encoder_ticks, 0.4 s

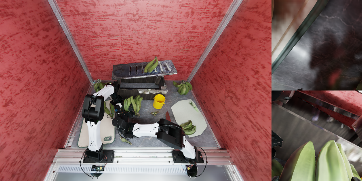R joints 72 128 82 29 78 -12, 312 122 164, 99 -11 -5, -7 -87 49, 73. L joints -9 124 95 -64 12 -55, 384 205 38, -9 -18 -98, 71 -70 7, 25. Camera -51 59 797, 63 -1 -77, 0 -100 1
2867,3507,2984,2380,2937,1915,73,1942,3454,3127,1318,2180,1425,25

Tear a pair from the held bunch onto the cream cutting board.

2878,3474,2890,2564,2892,1747,62,1964,3392,3117,1309,2141,1401,14
